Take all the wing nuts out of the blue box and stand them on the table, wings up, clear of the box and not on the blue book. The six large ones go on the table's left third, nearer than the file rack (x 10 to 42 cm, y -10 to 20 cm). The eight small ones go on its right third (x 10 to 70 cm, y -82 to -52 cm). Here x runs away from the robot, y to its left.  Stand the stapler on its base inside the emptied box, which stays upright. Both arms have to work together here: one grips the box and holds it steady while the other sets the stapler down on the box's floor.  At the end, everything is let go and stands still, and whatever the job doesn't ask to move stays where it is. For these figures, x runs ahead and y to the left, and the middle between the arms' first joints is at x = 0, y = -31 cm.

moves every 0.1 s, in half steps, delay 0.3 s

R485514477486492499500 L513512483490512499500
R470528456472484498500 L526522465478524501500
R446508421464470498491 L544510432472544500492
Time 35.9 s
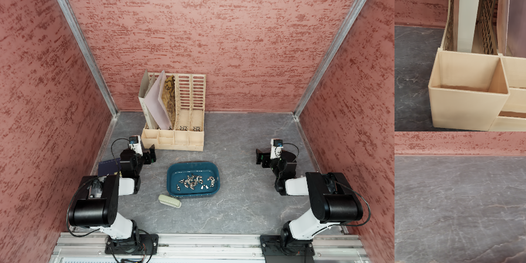C551 R585699382492535593600502508089 L435694384503530595600492499089

R422488393460458498491 L556492405468558500492
R401466376462448496486 L567470376470576500487
R391462369460442494490 L581462354470590500491
R385466375461436488485 L583452347474600502484
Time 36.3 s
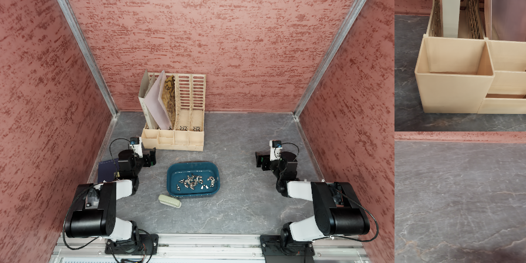C551 R581698376486542590599503514083 L438694379513537592599491489084

R383462381465434484490 L587442343478608505488
R377472383467432482484 L585446345481610509481
R376478385469430478488 L583450343485610509487
R378480389471430476483 L574460356487602511483
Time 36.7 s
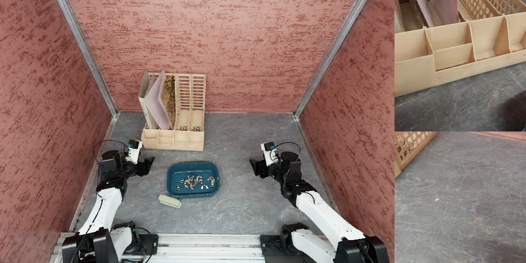C551 R564685360463550578591502542064 L445682362543545578589494455065

R380476395477432475489 L566466368487596511490
R393478410481440479488 L556468391492580508488
R408480423487448481493 L549470411496566506493
R437482448493464486493 L540474436498548502494
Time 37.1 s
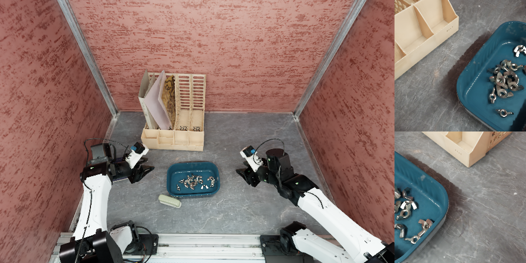C551 R544679347445561557572501569044 L452674348566554552563498422045

R452480463496474492500 L529476458498532500500
R477484481500486496500 L518484473496518498500
R491488489500492498500 L511488479494510496500
R498490496 L509492482494506496500
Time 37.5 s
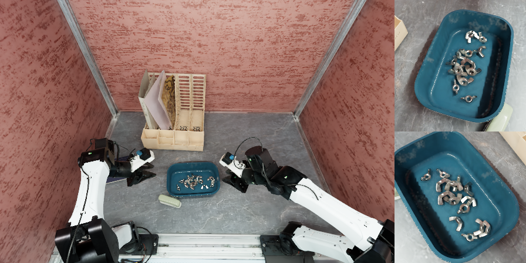C551 R526676334437570534548501588031 L458671337575560527533501406032

R498490496 L507490486494504496500
R498488498 L507490488494504496500
R496488498 L507490488494502496500
R496488498 L507492490496502496500
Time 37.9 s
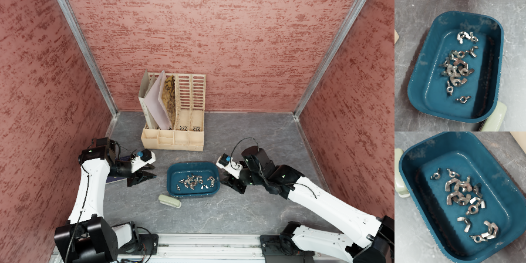C551 R524675332436571530544501590029 L459670335576561522527502404031

R498494498 L506494492
R498500496 L504494494
R498500496 L504494498
L504494500
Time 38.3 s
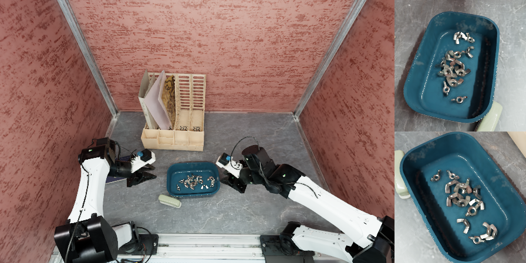C551 R524674332436571530543500590029 L459669334577561521526500403031

L502496502
L502496502
L502496502
hold
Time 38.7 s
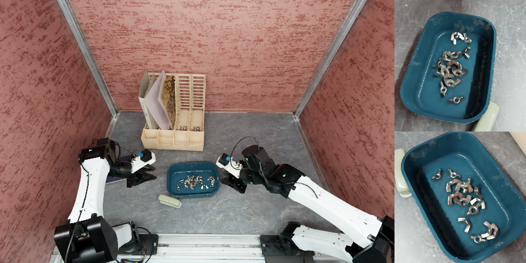C551 R524674332436571530542500591029 L459669334577561520525499403031

hold
hold
hold
R488514499499484490495 L481514511495484512500
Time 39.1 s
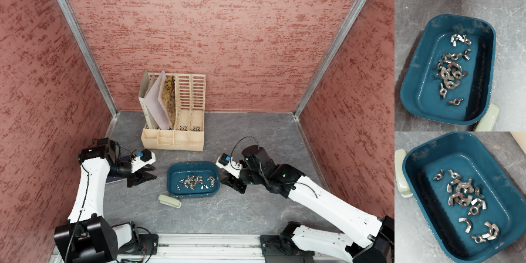C551 R523674332436571529542500591029 L460669334578560520525499403031

R476528497497466482495 L465528520491468523500
R448554507492440463500 L434548528482442541500
R431574512489420449500 L408568531471420552500
R417584521488406437500 L394582528463408558500
R419590521488398429500 L388586528459402558500
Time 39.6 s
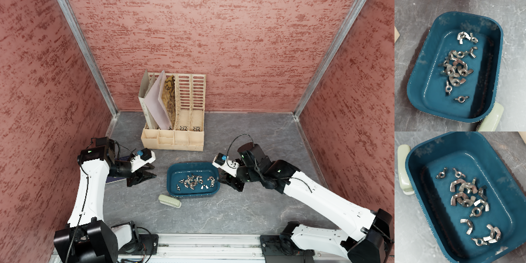C551 R520676333438575523534499594025 L458669335573563525532500405031

R419582523496398432500 L402578524461416550500
R424578528502402432500 L415568519464428540500
R432576524509424446500 L437554514472450528500
R442576525510444461500 L455544511479466521500
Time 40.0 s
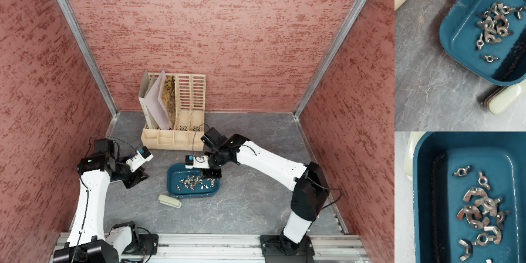C551 R500687342458591495490500599025 L447677338545582536564498423031

R484570503504470472500 L469532508487480515500
R508562494499488480500 L476524507493486512500
R533544484493498482500 L480518505495490510500
R524520493497500488500 L482518505497492510500
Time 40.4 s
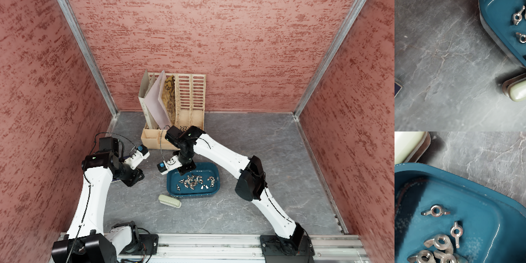C551 R478698350476597493453495588025 L441683339528591532579497439031

R514500499 L482518505497492510500
R514496501 L482518505497494510500
R514496499 L486516503498494508500
R514496499 L490510501498496506500
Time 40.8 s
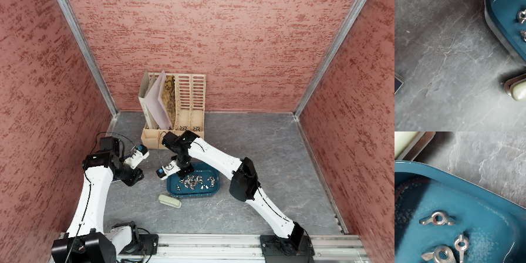C551 R479705349482598490450500587025 L440683339526591531581497441031

R514496499 L496506502
R512496497
R510496497
R508496498
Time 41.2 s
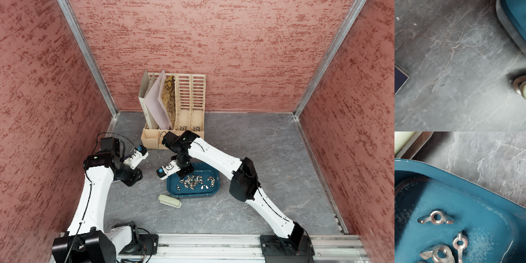C551 R479705349483598490450500587025 L438685340522593531582500443031

R504496500
R502496500
R502496498
R500496500
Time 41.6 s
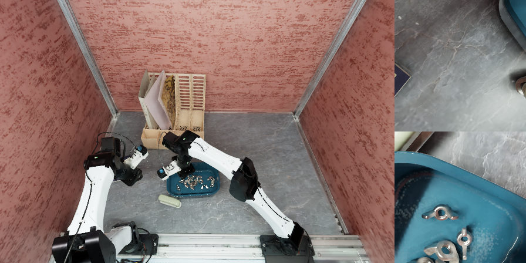C551 R480705348485598490450501587025 L438685340521593531583500444031

hold
hold
hold
hold
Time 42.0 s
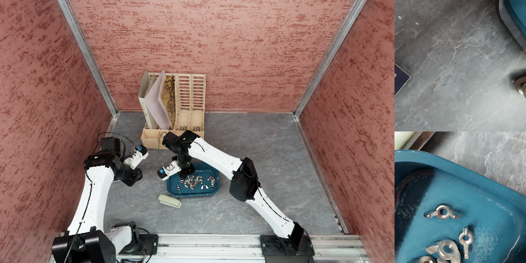C551 R481705348485598490450501587025 L438686340521593531583500444031

R488516507502502504491
R477532517504504506491
R473552516504504506495
R471564512504504506500
R480572505
R482562503500504502500
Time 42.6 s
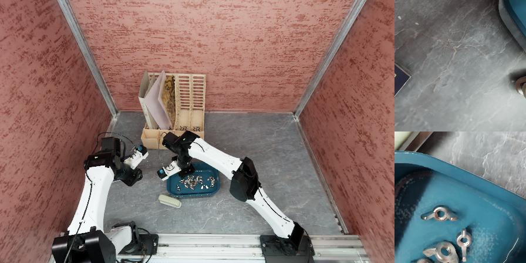C551 R480706349484598490450501587016 L438686340521593531583500444031

R478548503
R476542503
R482550497
R486550495498502498500
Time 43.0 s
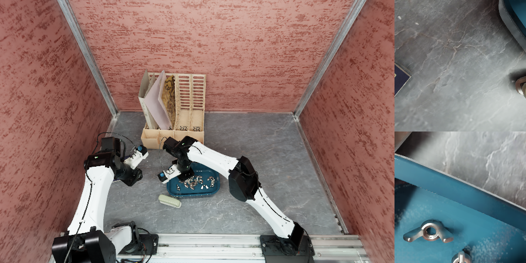C551 R479715349484598491450500587016 L438686340521593531583500444031

R488544495
R492544494
R494544494496504496500
R496542494496504496500
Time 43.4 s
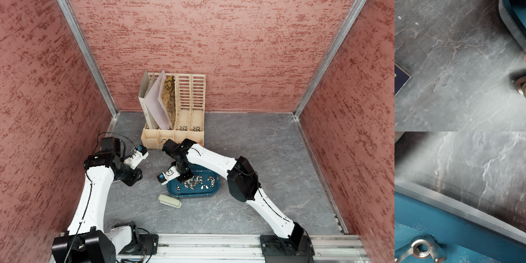C551 R478718349482598491450499587016 L438686340521593531583500444031

R494534498
R494534498
R496534496
R496534496496504496500
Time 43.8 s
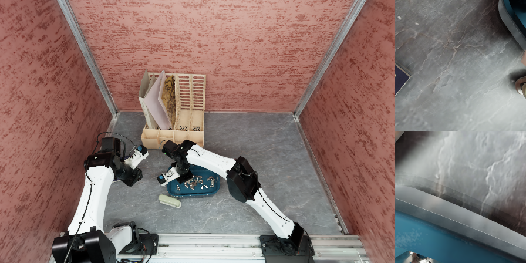C551 R477719349483598491450499587016 L438686340521593531583500444031

R498532496496502496500
R500530496496502496500
R500520498
R500514500
